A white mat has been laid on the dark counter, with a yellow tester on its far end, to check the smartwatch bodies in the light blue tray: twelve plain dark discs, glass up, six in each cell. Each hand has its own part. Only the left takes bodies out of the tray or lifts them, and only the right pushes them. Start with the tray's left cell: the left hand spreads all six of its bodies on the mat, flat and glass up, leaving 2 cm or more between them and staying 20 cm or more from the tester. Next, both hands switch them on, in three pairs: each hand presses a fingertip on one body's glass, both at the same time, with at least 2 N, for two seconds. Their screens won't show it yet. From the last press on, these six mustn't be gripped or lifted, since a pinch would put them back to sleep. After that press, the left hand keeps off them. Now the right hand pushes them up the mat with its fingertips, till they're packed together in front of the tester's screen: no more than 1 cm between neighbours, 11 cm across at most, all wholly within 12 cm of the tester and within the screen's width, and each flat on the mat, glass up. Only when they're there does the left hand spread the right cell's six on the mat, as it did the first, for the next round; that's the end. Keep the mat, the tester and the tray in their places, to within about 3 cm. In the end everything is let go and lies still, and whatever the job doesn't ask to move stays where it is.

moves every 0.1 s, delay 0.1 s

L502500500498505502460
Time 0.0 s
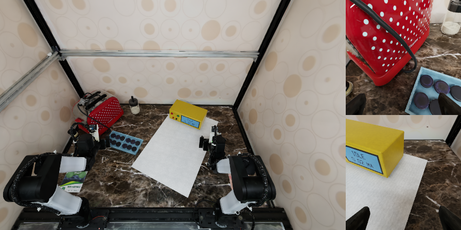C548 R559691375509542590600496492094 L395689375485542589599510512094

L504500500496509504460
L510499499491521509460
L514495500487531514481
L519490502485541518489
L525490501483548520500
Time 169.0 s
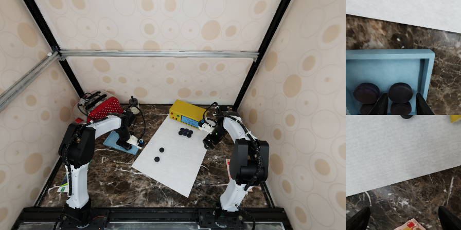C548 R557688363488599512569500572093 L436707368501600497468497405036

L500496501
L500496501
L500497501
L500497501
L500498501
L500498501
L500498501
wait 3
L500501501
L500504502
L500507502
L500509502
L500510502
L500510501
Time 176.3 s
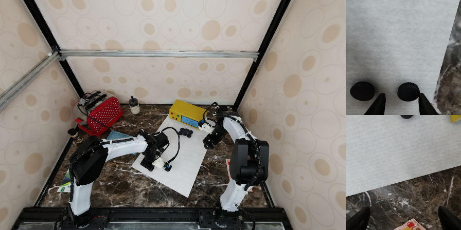C548 R557688363488599512569500572093 L475705337500600498456498410043

L469479527500498500493
L455484545500498500495
L449487556501499500500
L448489561501501500500
L447497561499502501500
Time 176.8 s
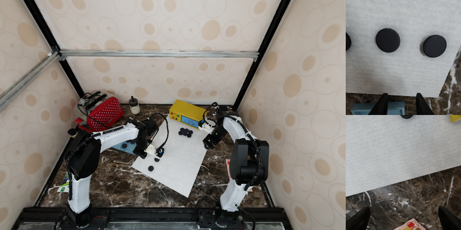C548 R557688363488599512569500572093 L464700350502600498464499407036

L448503555497503503500
L450504551497503503500
L461506536497504502500
L471508523497505502500
L484513506496505502500
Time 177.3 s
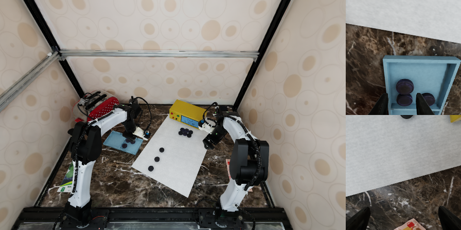C548 R557688363488599512569500572093 L444700378503600501470502405036

L492517498496505502500
L498515494497505502500
L499513495498504502500
L498511494498503501500
L498510494498503502500
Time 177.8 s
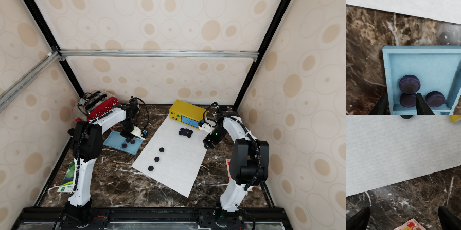C548 R557688363488599512569500572093 L440704381502600499468500405036

L498508493498503502500
L498507493498503502500
L498507493498503502500
L498506493498503502500
L498504495498502502500
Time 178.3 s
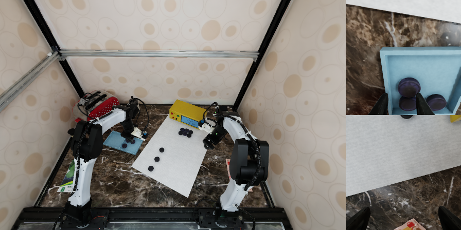C548 R557688363488599512569500572093 L440705381502600499468500405036

L499502497
L499501498
L499501498
L498501498
L498501499
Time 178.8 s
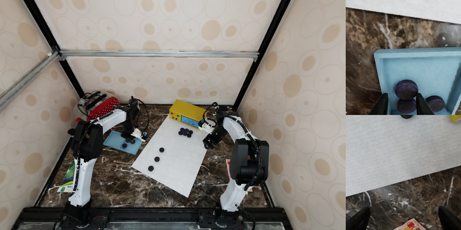C548 R557688363488599512569500572093 L440706380501600498466499406036

L499501498
L499501498
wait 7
L500491498500497499500
L500482496500495499500
L500481496500495499500
L501480499502496499500
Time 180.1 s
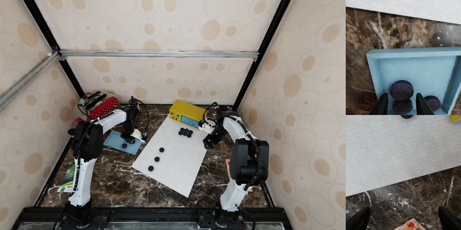C548 R557688363488599512569500572093 L440706379500600496466496406036

L502486503503497498500
L503491506504498498500
L503494506505498498500
L504497506505498498500
L504498506505498498500
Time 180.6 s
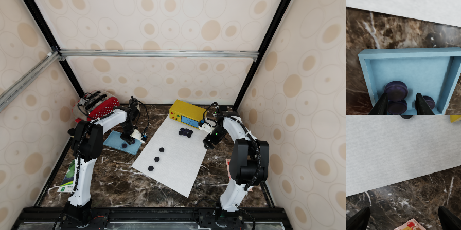C548 R557688363488599512569500572093 L439706377499600493468493405036

L504498507505498498500
L504498507504498498500
L504498507504498498500
L504498507504498498500
L504498507504498498500
L504498506504498498500
L504498506504499498500
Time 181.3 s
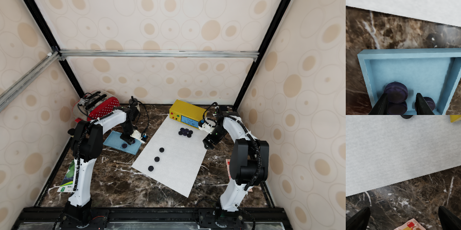C548 R557688363488599512569500572093 L439707377499600494469494405036

L503498505503499498500
L503498505503499498500
L502497503
L502496501
L501494500
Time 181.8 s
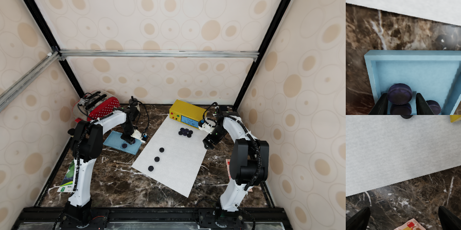C548 R557688363488599512569500572093 L439708378500600497470497405036

L501494500
L501494500
L501495500
L501495500
L500495500
L500495500
L500486502
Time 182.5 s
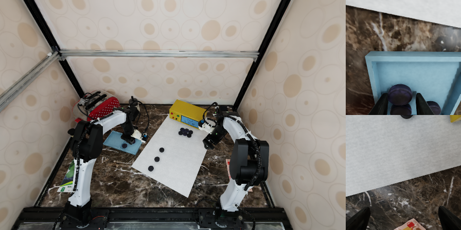C548 R557688363488599512569500572093 L440707378501600497470497405036

L500478503
L500480503
L499485501
L498499498
L498509498
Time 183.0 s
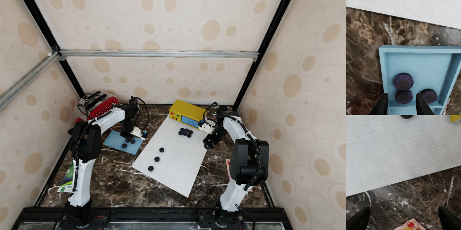C548 R557688363488599512569500572093 L440701379501600498470499405036

L499513500
L499516500
L499517500
L499517500
L499515500
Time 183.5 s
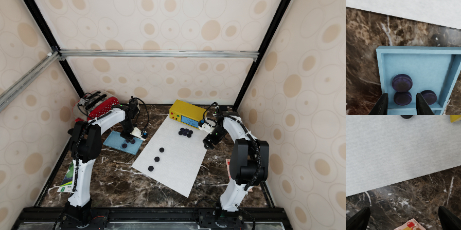C548 R557688363488599512569500572093 L440703379501600498470499405036

L499514500
L499513499
L499512499
L499511499
L499509500
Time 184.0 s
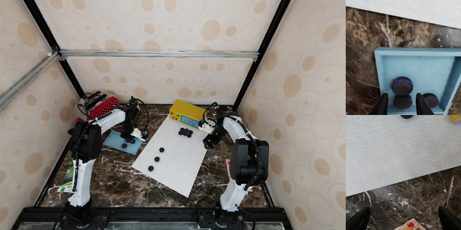C548 R557688363488599512569500572093 L440704379501600499470499405036

L499508499
L499508498
L499507498
L499504498
L499502499
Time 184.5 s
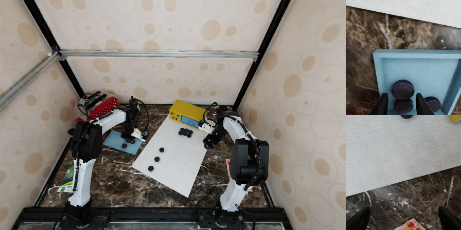C548 R557688363488599512569500572093 L440706379501600498470499405036

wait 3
L500502500
L500505500
L500508500
L500509500
L500507501
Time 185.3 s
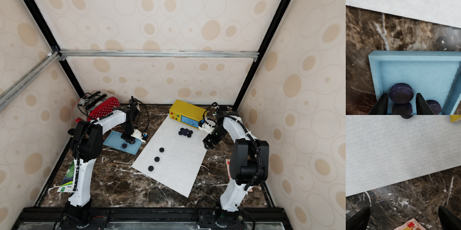C548 R557688363488599512569500572093 L440707378501600497470498405036

L500505501
L500502502
hold
hold
hold
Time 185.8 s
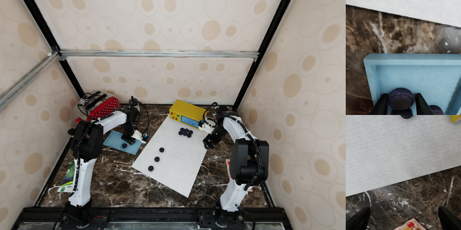C548 R557688363488599512569500572093 L440709378501600497470498405036

L501500501500500500486
L500500500500500501486
L500500501500500501491
L500500501500500500494
L500500501500500500494
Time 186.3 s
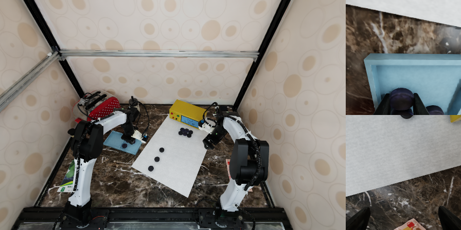C548 R557688363488599512569500572093 L440709378501600497470498405028

L500500501500500500494
L500490502500500500504
L500480503
L504473502
L507468499500501500500
L525474491500504501500
L544478484499506501500
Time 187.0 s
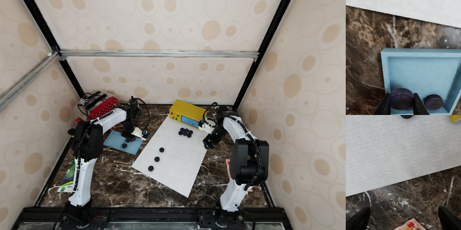C548 R557688363488599512569500572093 L441704380501600498470499405028

L567486478499509501500
L578493476499509501500
L566506478499506501500
L549514481498503501500
L524518489
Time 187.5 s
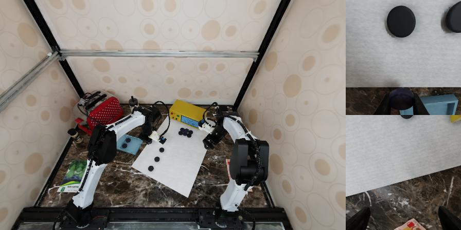C548 R557688363488599512569500572093 L470702372501600498454499411028

L508517499500497500500
L501511504501496499500
L500508504502497499500
L499506502501497499516
L498504501501497500516
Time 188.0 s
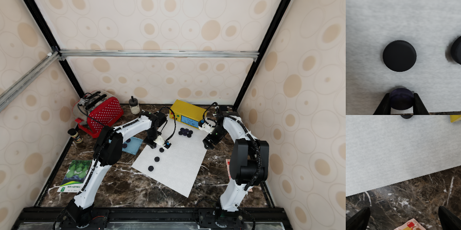C548 R557688363488599512569500572093 L474708370500600497454497411030

L498502501501497500511
L498501501
L498500501
L498500501
L498499501
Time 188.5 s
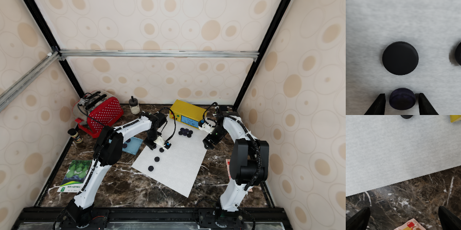C548 R557688363488599512569500572093 L474709370500600497455498411043

L498499501
L498499501
L498499501
L498499500
L498499500
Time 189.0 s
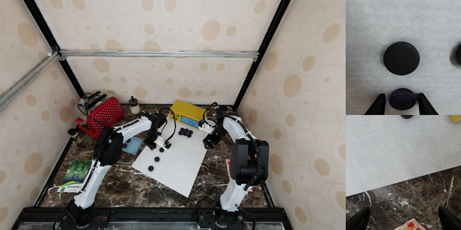C548 R557688363488599512569500572093 L474709370500600497456498410043

L498499501
L498499501
L498499500
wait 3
L499487500
L499476500
L497462500
L497449502
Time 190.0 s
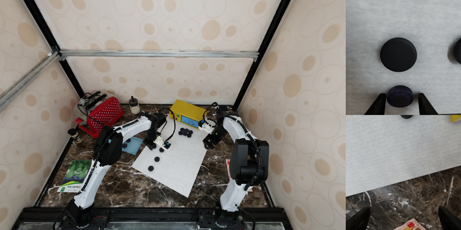C548 R557688363488599512569500572093 L473708370499600497456497410043

L480456501501499498493
L461467497500498498493
L436477495500496499500
L424481500502495498500
L424487505505496496500
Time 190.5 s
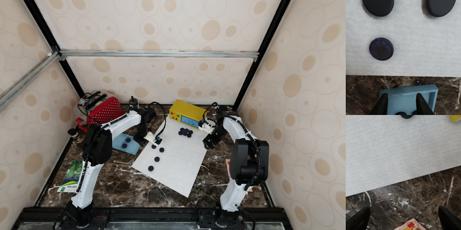C548 R557688363488599512569500572093 L460699369497600493463493408036

L427490508506498496500
L448499510507501496500
L467507511507504497500
L490512510507506497500
L504514510506507497500
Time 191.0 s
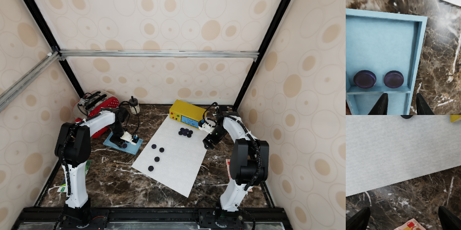C548 R557688363488599512569500572093 L427702368498600492475492403036

L509508511506506497500
L510505511506505497500
L510502509504505497500
L509500506503505498500
L509498506503504498500
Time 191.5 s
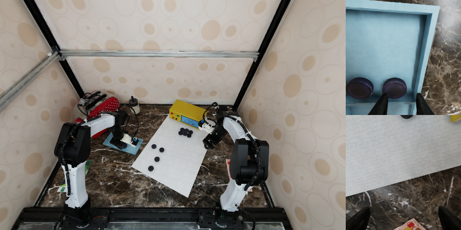C548 R557688363488599512569500572093 L426706369499600496473495404036

L509498505502504498500
L508497504502504498500
L508497504501504498500
L507497504501504498500
L507497503501503498500
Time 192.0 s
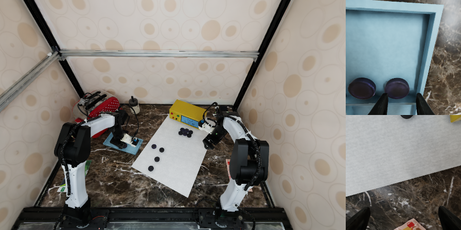C548 R557688363488599512569500572093 L427707370499600497472497404036

L507497503
L505497503
L503498503
L502499502
hold
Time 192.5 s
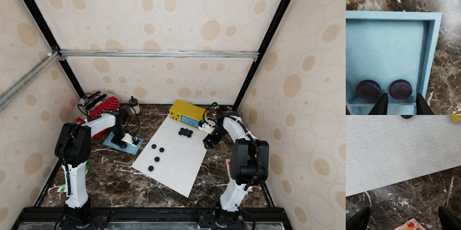C548 R557688363488599512569500572093 L428706371500600498469498405036

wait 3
L500504500
L501507500
L501509500
L500511499
L500512498
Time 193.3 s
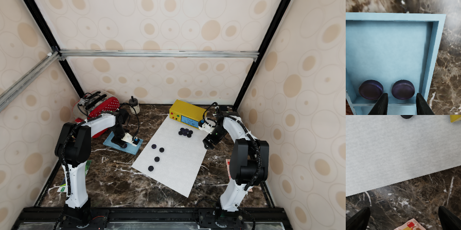C548 R557688363488599512569500572093 L429706371501600499469499405036

L500511497
L500510495
L499510494
L499509494
L499509493
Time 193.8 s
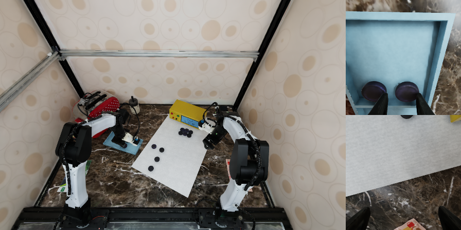C548 R557688363488599512569500572093 L429707373502600500469500405036

L499509493
L499508493
L499508493
L499508494
L499507494
L499507494
L499507494
L499507494
L499507494
L499507494
L499507494
L499496494
L499485494
L499475494
L499466495
L500472500
L500483502502501500500
L499496500
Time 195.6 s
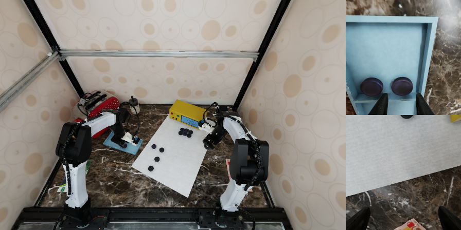C548 R557688363488599512569500572093 L429704371501600496469496405036

L500503501
L499504501
L500502504503500500500
L501499506503500500500
L500496506503500500500
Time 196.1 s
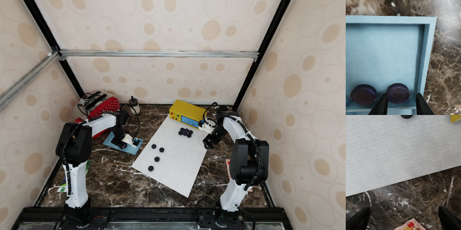C548 R557688363488599512569500572093 L428707369500600495469495405036

L500496504
L499496503
L499496503
L499496503
L499496503
L499496503
L499496503
L499496503
L499496503
L499496502
L500496502
L499487503
L499478503501501500500
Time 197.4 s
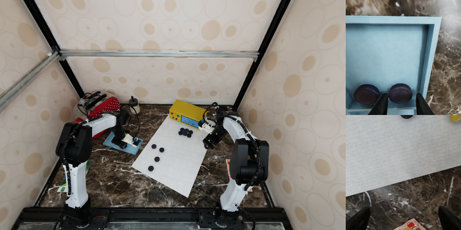C548 R557688363488599512569500572093 L429707370501600497469497405036

L499478502
L498483498
L498494495
L498501495
L499504496
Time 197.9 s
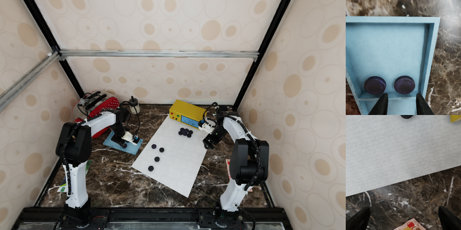C548 R557688363488599512569500572093 L429703372501600497469497405036

L499508496
L499508497
L499507498
L499505498
L499505497
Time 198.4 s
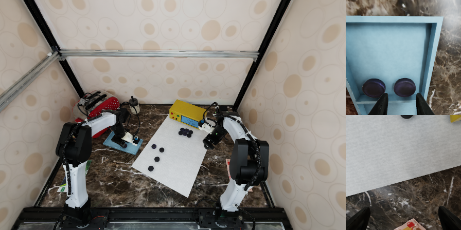C548 R557688363488599512569500572093 L429704372501600498469498405036

L499505496
L499504496
L498504495
L498504495
L499503496
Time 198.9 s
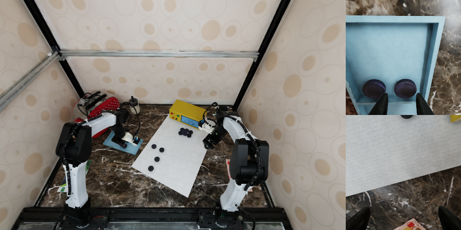C548 R557688363488599512569500572093 L429705371501600498468498405036

hold
hold
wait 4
L499502500
L498505500
L499507500
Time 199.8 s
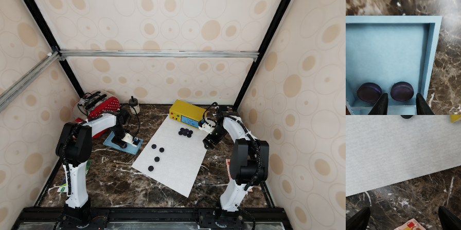C548 R557688363488599512569500572093 L429706371501600497468497405036

L500507501
L500506502
L500506502
L500505501
L500505500
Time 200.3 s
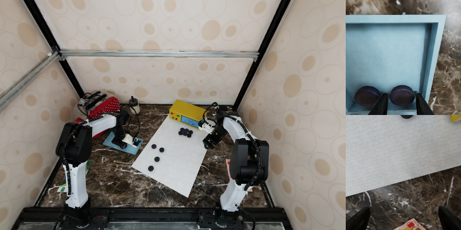C548 R557688363488599512569500572093 L429708371501600498467498405036

L500504499
L500504499
L500504499
L500504499
L500504499
L500503499
L500503499
L499503499
L499503499
L500503499
L500503499
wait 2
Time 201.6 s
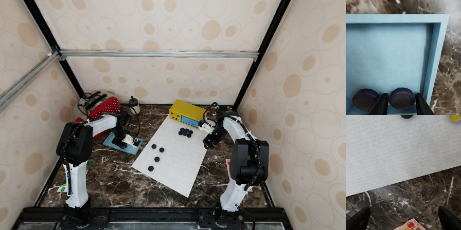C548 R557688363488599512569500572093 L429709371501600497467498405036

hold
hold
L500500500500500500485
L500499500500500500485
L500499500500500500492
L500500500500500500494
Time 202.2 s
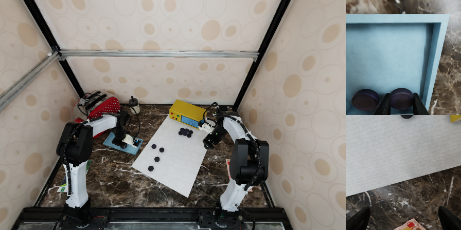C548 R557688363488599512569500572093 L429709371501600497467498405028

L500500500500500500494
L500500500500500500494
L500490501500500500504
L500480502
L504472501
L509466501501501500500
L531469491501503499500
L552473480501505499500
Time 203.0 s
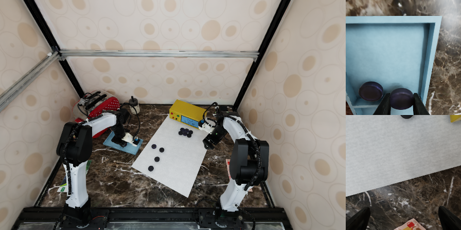C548 R557688363488599512569500572093 L430705371500600496467496406028

L578478471502506499500
L591481467503506499500
L579488473504503498500
L563497481504499498500
L534508492502496498500
